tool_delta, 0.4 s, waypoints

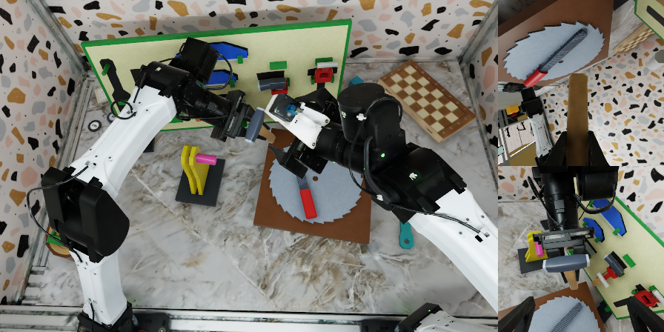R 35 535 338, -62 48 62, 52 -34 78, 92. L -13 632 386, 81 57 -13, 39 -37 84, 19. Camera 860, -5 90 44, 100 6 0

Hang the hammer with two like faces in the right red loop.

R518486517511505487500 L474502493498485499481
